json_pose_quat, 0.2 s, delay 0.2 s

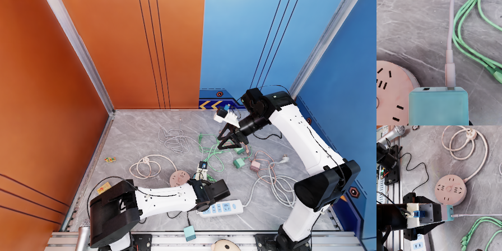R 295 -65 284, -15 74 -65, 92 -13 -36, 55. L 219 22 68, 63 4 -78, -12 -98 -15, 40. Camera -56 58 793, 65 0 -76, 0 -100 0
{"right": {"position": [0.295, -0.065, 0.284], "rotation": [0.378, -0.732, -0.538, -0.176], "gripper": 0.055}, "left": {"position": [0.219, 0.022, 0.068], "rotation": [0.050, -0.939, 0.083, -0.330], "gripper": 0.040}}

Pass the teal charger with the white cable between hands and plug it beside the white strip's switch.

{"right": {"position": [0.285, -0.047, 0.269], "rotation": [0.395, -0.745, -0.522, -0.128]}, "left": {"position": [0.226, 0.030, 0.132], "rotation": [0.034, -0.817, 0.308, -0.486], "gripper": 0.000}}
